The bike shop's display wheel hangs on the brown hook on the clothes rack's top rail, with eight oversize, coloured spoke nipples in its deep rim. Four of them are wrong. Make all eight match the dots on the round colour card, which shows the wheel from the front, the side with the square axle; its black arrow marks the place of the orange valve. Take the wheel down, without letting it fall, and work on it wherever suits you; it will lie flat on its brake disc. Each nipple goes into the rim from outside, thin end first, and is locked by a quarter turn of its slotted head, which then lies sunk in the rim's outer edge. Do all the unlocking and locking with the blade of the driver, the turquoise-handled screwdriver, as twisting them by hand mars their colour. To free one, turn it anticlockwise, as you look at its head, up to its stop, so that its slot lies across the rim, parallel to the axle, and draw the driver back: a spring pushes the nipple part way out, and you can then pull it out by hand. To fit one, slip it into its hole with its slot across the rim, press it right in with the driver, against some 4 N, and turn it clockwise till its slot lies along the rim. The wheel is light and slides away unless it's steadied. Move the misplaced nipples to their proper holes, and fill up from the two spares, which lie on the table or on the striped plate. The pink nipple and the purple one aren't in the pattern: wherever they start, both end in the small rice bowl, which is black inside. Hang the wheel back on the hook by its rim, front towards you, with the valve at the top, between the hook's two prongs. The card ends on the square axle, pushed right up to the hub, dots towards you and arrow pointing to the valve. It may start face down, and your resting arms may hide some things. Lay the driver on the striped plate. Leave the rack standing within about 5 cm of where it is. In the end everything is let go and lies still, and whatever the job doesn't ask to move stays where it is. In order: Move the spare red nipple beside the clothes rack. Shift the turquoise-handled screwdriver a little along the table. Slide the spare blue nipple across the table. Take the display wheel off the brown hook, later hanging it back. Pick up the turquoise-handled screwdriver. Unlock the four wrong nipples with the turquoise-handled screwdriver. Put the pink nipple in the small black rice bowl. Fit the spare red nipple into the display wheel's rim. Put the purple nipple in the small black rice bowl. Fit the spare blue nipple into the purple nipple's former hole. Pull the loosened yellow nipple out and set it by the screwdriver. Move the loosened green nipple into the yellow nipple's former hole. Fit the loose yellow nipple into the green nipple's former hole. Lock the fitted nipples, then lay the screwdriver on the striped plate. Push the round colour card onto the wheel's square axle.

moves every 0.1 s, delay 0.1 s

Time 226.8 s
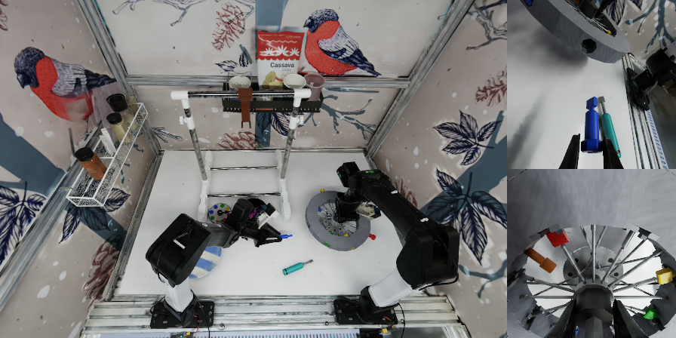C551 R586694349500600499485499401032 L529700332593536490515440422018

L525479516489493495490
L519481513493495495490
L517484512496496496490
L515486511499497496490
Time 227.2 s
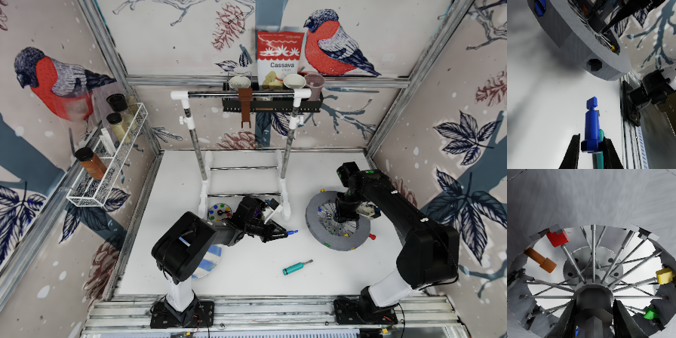C551 R586694349500600499485499401032 L534697334594533491518431430018

L516486510500498496490
L516487509501498496490
L514486509502498496490
L514487509503499496490
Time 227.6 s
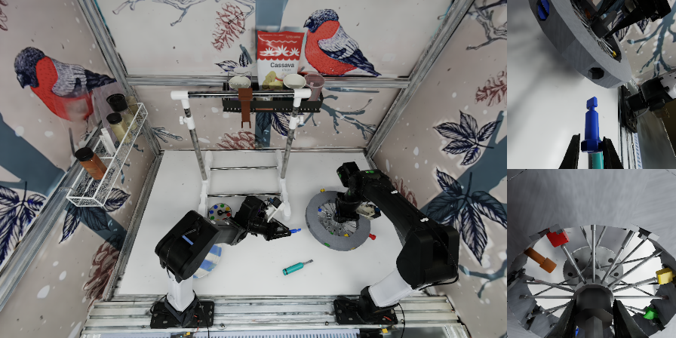C551 R586694349500600499485499401032 L537697335594533491519428433018

L514487510504499496490
L512488509505499496490
L509488508505500496490
L507488507505500496490
